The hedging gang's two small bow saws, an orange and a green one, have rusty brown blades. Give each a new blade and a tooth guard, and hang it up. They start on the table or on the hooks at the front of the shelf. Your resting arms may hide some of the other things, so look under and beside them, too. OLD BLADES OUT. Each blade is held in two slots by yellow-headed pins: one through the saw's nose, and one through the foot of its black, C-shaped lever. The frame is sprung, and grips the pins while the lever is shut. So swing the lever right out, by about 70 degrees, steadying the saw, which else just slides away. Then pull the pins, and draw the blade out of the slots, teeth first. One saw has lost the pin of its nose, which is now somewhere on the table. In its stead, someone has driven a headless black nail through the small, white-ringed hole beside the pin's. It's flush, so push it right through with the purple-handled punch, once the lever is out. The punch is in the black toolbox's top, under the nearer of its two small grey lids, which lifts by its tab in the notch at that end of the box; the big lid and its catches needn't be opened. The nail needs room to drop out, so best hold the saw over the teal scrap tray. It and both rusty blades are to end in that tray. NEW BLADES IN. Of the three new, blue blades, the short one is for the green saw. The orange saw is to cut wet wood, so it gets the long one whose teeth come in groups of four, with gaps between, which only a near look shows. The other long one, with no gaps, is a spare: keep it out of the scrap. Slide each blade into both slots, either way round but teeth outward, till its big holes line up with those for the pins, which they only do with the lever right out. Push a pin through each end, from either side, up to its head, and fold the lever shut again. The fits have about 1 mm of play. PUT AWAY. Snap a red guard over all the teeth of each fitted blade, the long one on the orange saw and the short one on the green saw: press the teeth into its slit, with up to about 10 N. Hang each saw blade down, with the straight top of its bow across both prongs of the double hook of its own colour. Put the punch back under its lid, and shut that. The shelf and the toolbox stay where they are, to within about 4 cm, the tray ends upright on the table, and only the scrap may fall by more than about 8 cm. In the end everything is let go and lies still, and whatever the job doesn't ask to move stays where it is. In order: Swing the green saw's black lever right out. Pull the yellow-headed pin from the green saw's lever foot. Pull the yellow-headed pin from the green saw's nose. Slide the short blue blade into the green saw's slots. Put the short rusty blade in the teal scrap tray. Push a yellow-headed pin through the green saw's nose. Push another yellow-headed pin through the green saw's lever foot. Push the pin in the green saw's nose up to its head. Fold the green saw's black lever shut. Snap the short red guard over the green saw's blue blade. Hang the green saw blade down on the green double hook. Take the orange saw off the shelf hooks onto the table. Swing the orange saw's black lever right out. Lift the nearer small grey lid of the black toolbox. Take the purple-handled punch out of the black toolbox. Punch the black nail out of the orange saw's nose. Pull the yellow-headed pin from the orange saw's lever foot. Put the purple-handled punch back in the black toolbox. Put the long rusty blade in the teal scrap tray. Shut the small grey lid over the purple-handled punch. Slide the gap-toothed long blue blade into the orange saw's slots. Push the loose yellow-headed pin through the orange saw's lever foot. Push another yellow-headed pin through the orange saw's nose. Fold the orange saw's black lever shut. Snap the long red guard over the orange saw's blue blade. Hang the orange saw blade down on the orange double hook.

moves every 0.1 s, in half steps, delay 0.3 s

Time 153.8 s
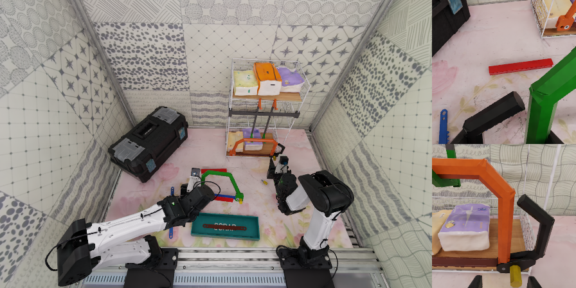C551 R576698385508510599599507491040 L478679341503556583600503494061

hold
R501500514
R502500525499502502500
R502498544
R503498552
R502502547
R500508537
R500508531
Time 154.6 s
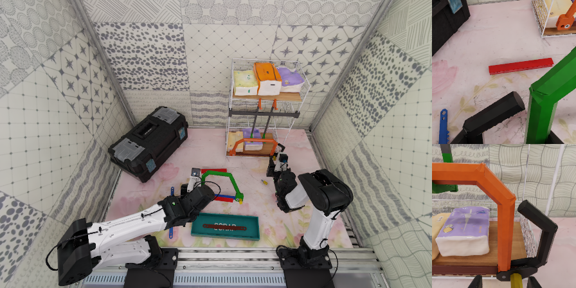C551 R576697389509509599599508490040 L478679341503556583600504494061

R498506530
R499504528
R499504526
R500504524
R500502524
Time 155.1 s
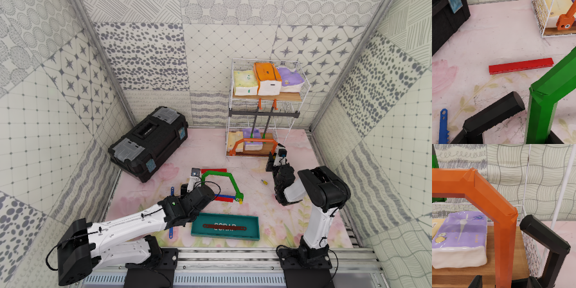C551 R576697395509510599599508490040 L478679341503556583600504494061

R500500524
R500502518
R500502513
R501504508
R501502508
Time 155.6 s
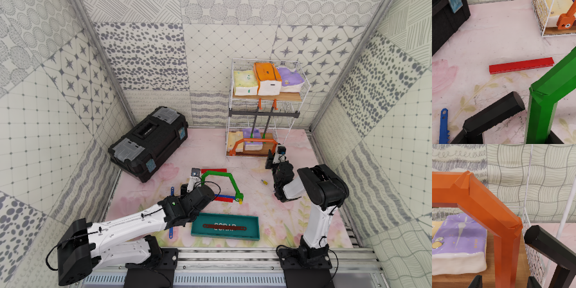C551 R576697398509510599599508490040 L478679341503556582600504494061

R501500508
R501500508
R499500507
R499500504
hold
hold
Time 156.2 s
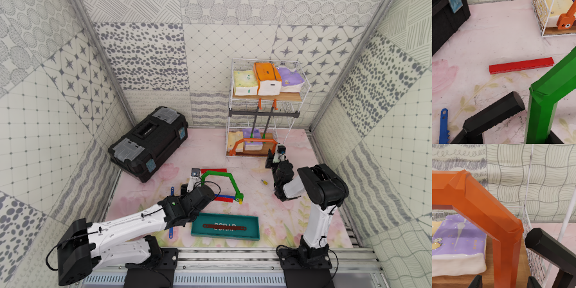C551 R576698399509511599599508490040 L478679341503556582600504494061

hold
hold
R500500500500502500460
R500500500500502500460
R500500500500502500482
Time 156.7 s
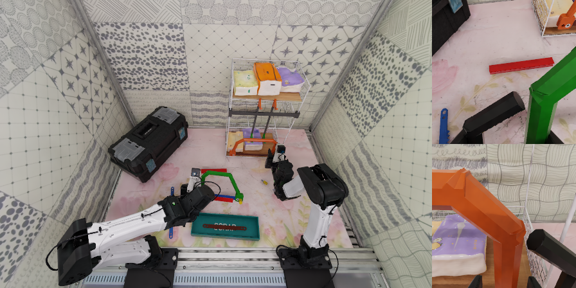C551 R576698400509511599599507490040 L478679341503556582600504494061

R500500500500500500485
R500500500500500500485
R500500500500500500485
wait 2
R498492499
R498484499
R498472496
R500458494
R501448493
R501438493
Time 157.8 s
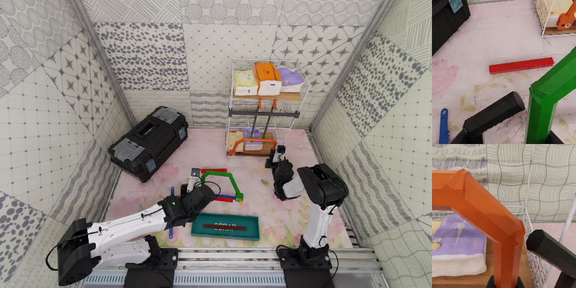C551 R576698400509511599599508490016 L478679341503556582600504494061

R501440496510502501490
R500444497513502503490
R500450500514502502490
R500450500516502503490
R500444500517502504490
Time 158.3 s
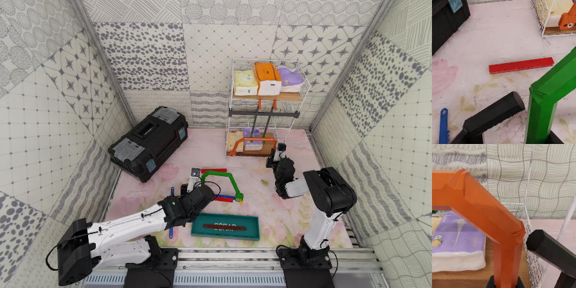C551 R576696399509517598599506490016 L478679341503557582600504494061

R500444500517502504490
R500446500517500504490
R497456500514500502490
R497472500511500502490
R497488500
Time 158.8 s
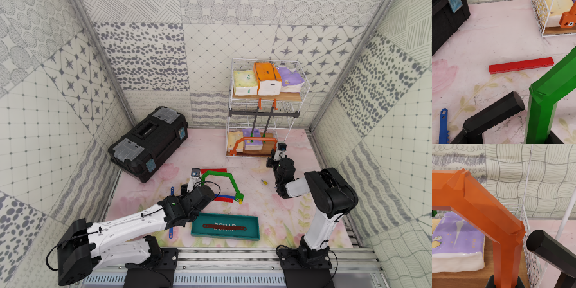C551 R577694398510516598599506489016 L478679341503557582600504494061

hold
hold
R500506500
R500508500
R500508500
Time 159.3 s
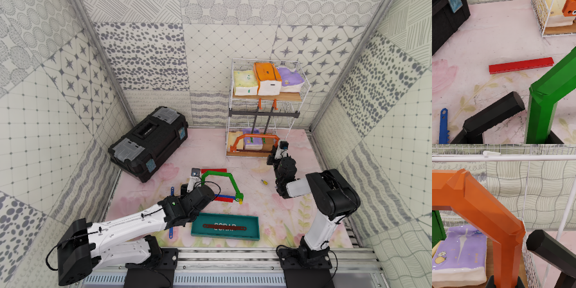C551 R576689399510510599599508489016 L478679341503557582600504494061

R500508500
R500508500
R500508500
R500508500
R500508500
R500508500
R500508500
R500508500
R500508500
R500504500
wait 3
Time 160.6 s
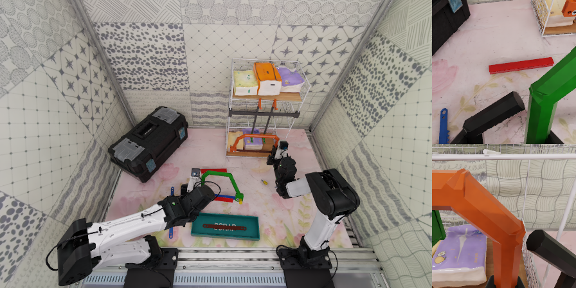C551 R576689399510510599599508489016 L478679341503557582600504494061

R499502489
R500502476
R498502456
R499494443
R500478439
R500464442510500503490
R500472429509502502490
R499478418507502504490
